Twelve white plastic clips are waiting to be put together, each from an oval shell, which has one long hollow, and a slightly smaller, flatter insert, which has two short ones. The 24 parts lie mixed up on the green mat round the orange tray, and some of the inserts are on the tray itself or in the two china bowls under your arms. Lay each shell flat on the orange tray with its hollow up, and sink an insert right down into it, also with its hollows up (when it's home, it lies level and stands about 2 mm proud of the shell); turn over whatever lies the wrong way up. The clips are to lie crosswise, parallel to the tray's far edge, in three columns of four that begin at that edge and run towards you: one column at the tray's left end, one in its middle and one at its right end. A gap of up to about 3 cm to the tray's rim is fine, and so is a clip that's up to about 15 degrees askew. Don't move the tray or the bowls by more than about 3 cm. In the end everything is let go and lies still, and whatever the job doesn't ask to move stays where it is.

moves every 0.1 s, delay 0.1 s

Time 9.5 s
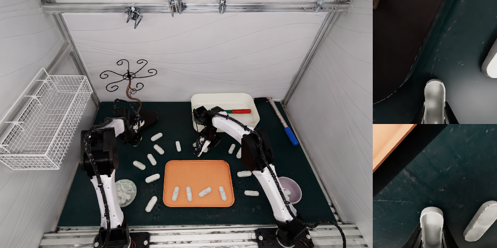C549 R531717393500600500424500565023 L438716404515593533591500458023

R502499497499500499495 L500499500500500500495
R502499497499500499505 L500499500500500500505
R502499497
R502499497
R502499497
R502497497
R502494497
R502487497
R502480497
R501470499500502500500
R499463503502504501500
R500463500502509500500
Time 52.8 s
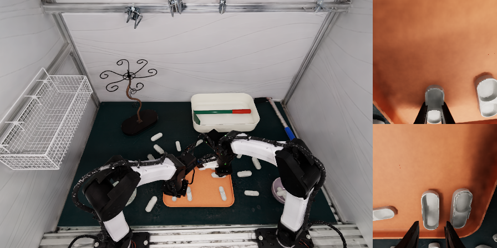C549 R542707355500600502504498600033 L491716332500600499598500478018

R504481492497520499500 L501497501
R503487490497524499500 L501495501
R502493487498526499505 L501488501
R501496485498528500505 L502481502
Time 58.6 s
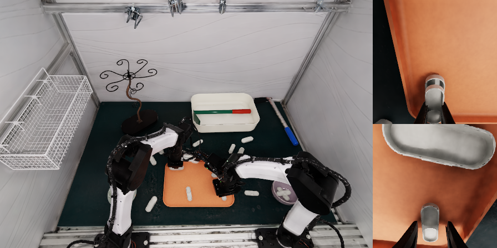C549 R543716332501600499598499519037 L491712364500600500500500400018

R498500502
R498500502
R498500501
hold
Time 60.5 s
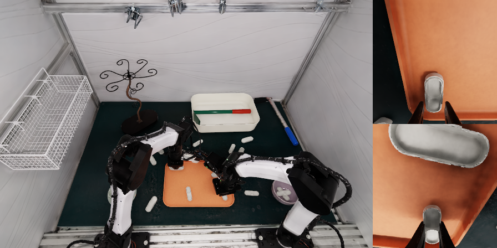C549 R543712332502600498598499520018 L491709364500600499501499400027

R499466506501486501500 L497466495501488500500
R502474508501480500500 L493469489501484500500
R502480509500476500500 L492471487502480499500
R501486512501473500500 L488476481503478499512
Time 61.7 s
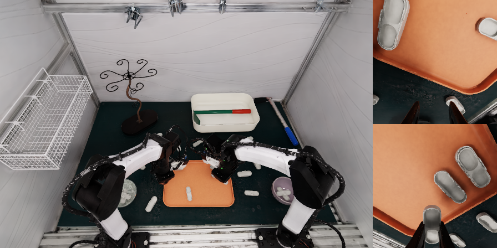C549 R541703344501600499566500575018 L478702342499600497549498413038

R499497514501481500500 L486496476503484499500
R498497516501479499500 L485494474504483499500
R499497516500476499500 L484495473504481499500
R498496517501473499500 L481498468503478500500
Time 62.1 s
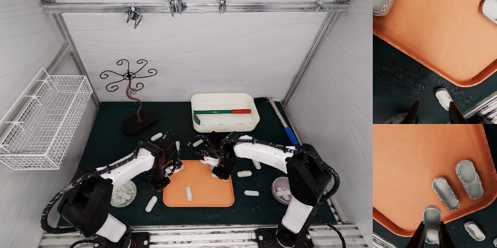C549 R541703348501600499550500587018 L472703333499600497562498422038

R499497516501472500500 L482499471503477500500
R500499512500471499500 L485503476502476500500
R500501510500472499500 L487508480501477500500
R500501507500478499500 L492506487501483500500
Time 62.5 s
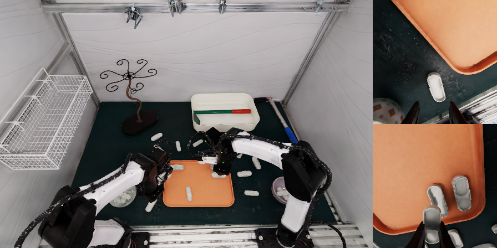C549 R541703352501600500526500597018 L467704324500600498578499437038

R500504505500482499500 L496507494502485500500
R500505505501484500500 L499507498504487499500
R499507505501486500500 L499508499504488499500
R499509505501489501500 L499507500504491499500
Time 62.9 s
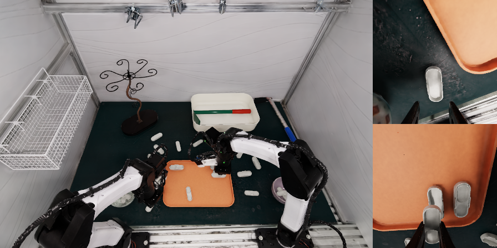C549 R541705353502600500509500600018 L465708321499600496585499447038

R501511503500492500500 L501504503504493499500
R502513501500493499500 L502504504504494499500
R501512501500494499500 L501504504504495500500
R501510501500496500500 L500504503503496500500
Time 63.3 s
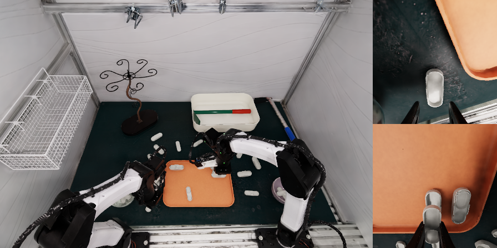C549 R541708354502600500502500600018 L465710321500600498588499452038

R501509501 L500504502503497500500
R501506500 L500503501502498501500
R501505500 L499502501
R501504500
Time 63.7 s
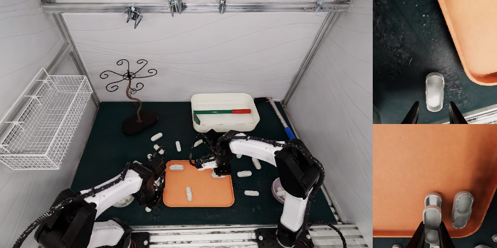C549 R541709354501600501500499600018 L466711321500600498588499453038

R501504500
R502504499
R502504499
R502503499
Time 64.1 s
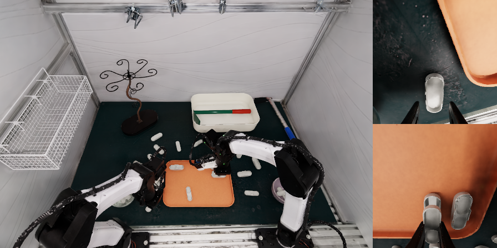C549 R541709354501600501500499600018 L466711322500600498589499454038

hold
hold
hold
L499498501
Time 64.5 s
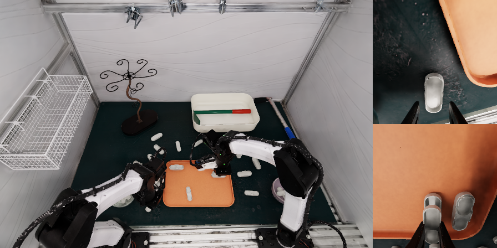C549 R541710354502600500500500600018 L466711321500600498589499454038

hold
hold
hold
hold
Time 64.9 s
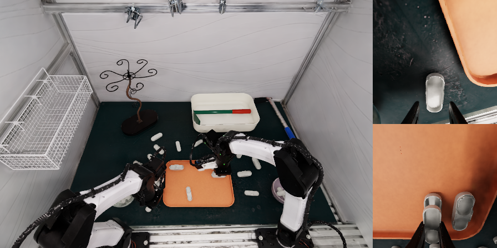C549 R541710354502600500500500600018 L466711322500600500589500454038

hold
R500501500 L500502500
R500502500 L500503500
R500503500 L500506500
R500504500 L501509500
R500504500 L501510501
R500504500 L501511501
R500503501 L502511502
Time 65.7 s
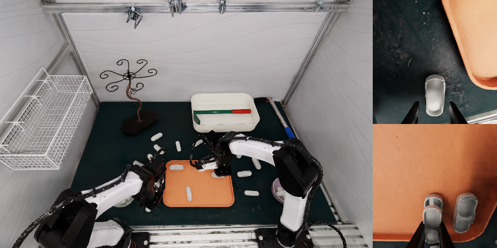C549 R541711354502600500500500600018 L465713321500600500589500454038

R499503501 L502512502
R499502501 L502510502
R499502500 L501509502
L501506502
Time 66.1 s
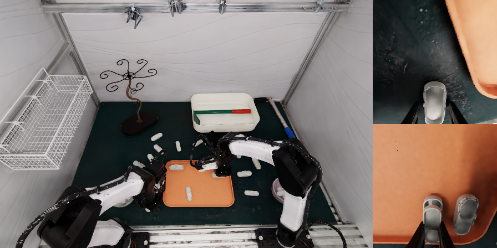C549 R541712354502600500500500600018 L466716321500600500589500454038

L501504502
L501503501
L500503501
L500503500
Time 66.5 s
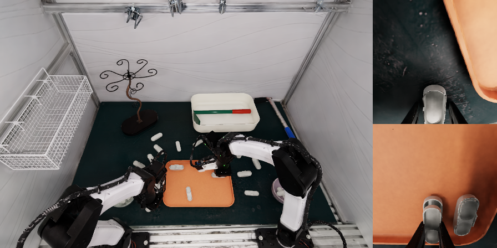C549 R541712354502600500500500600018 L466716322500600500589500454038

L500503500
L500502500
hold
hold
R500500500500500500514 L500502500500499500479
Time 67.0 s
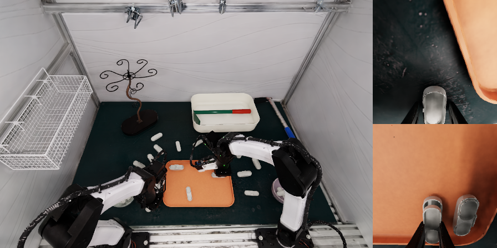C549 R541712354502600500500500600018 L466716322500600500589500454038

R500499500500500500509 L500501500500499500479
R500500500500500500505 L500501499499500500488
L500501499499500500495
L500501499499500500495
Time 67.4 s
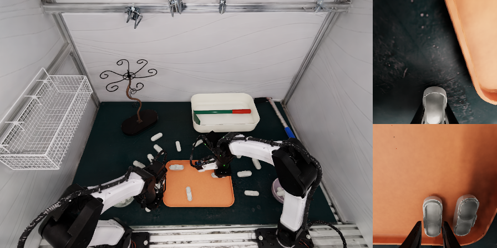C549 R541712354502600500500500600027 L466716322500600500589500454023

L500501499499500500495
L500501499499500500505
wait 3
R500498500 L500499499
R500496500 L500496499
R500491500 L500489499
R500486500 L500481499
R499480500 L502471502499502499500
R498473502 L505464506501505498500
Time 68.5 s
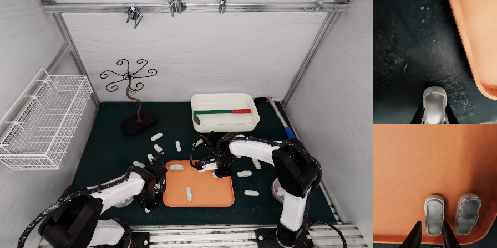C549 R542711353503600499500501600027 L465714321499600499589500454023

R500471502 L508463509501510498500
R503471501501499501500 L510466509500515499500
R509474501 L513474513499521500500
R513475502502497502500 L516481517498525500500
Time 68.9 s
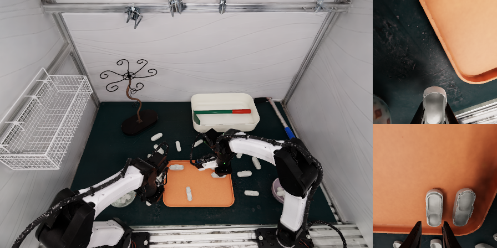C549 R542707353504600498499502600027 L469704326501600502584500446023

R520478504502497502512 L520489523498528501500
R525482502502496502512 L524493528499529500500
R531488500501496501507 L529493533500529499500
R535491498501496501500 L531494536500528498500
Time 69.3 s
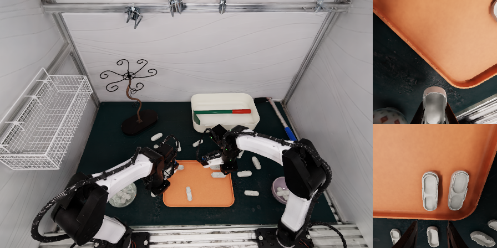C549 R550704355503600499498502600038 L475704334499600498568500427023

R527491499502496501500 L525493530501522498500
R527490501502496502500 L525493529501523498500
R529490503503495502500 L525493529501525498500
R531493503503495502500 L527495531501528498500
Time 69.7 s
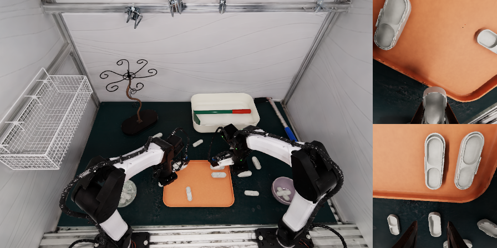C549 R560705355503600497496503600038 L483703344499600499551499414023

R531494503503495502500 L525498529500530498500
R518494503504495502500 L515498517500522499500
R513497503504495502500 L513501513500523499500
R511500504504495502500 L511503511500523499500
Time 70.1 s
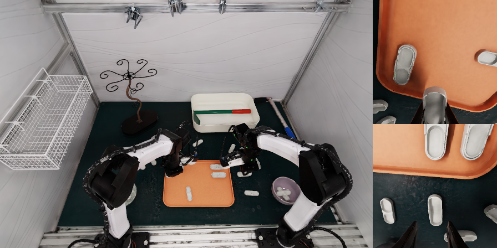C549 R569705355503600497494503600038 L488705351500600499531499405023

R509499503503496502500 L511503511500520499500
R507500504503497502500 L510505510501518498500
R503501504504497502500 L508505508501516498500
R502502503503498502500 L508506508501514498500
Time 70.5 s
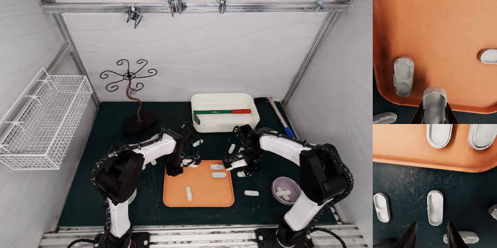C549 R571708355503600497491503600038 L490707353499600499514499401023

R501500503503498502500 L507505506501511498500
R500500504503499502500 L506505504501509498500
R499501503503499502500 L505504503501508498500
R499503501 L504507502500508499500
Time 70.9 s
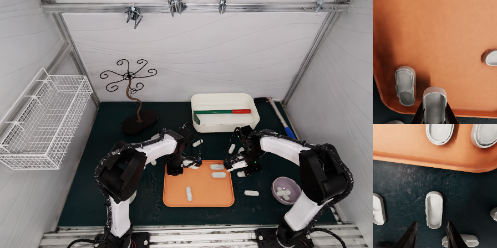C549 R572710355502600498489502599038 L491709355500600500506500400023

R499502501 L503507500499507499500
R499501502 L502507499499506500500
R499501502 L501506498499504499500
L501504498499503499500
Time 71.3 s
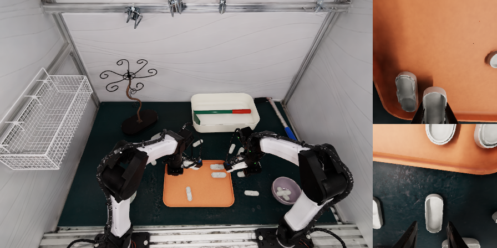C549 R572711356502600499489501599038 L491711355500600500502500400023

L501503498
L502502499
L502501498
L502501498
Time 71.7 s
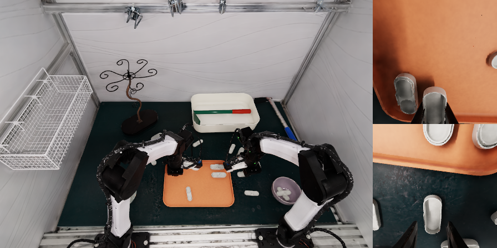C549 R572711356501600500489500599038 L491711355500600501501501400023

L501501498
L501501498
L501501498
L501500498
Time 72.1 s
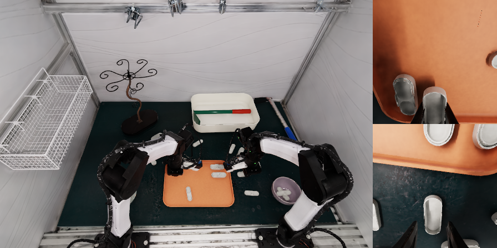C549 R572711356501600500489501599038 L491712355500600500500500400023

hold
hold
hold
hold
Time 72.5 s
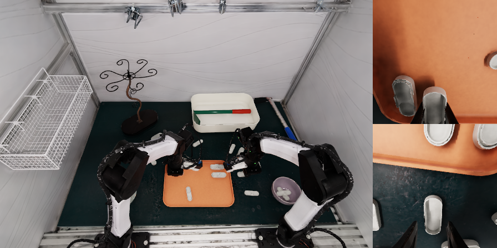C549 R572711356501600500489501599038 L491712355501600500500500400023

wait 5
R500501500 L500502500
R500504500 L500504500
R500506500 L500506500
R500508502 L500508500
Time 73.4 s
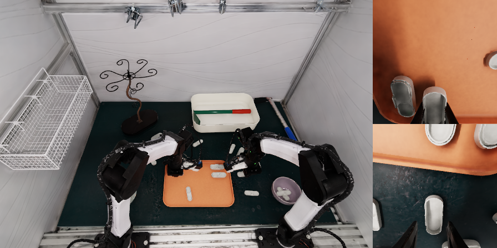C549 R572712355501600499489501599038 L491712354500600499500499400023

R500509502 L501508501
R500510502 L502508502
R500511502 L503507504
R499512502 L503507504
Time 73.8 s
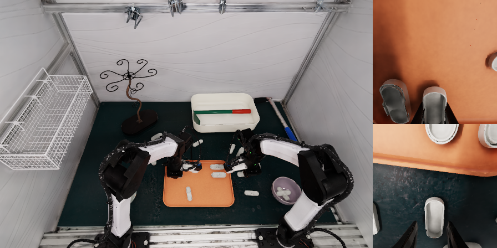C549 R572713355501600501489500599038 L491715353500600498500498400023

R499510502 L503505504
R500509501 L503503503
R500508501 L503501504
R500508500 L503501503
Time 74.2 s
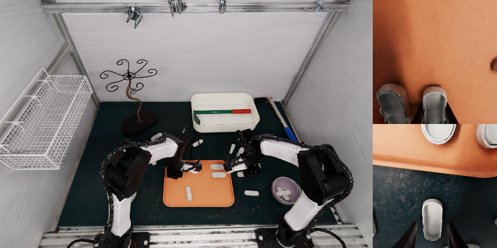C549 R572714356500600502489498599038 L491716354500600498500498400023

R500508500 L502501503
R500508499 L502501503
R500507500 L502501502
R500503500 L501501501
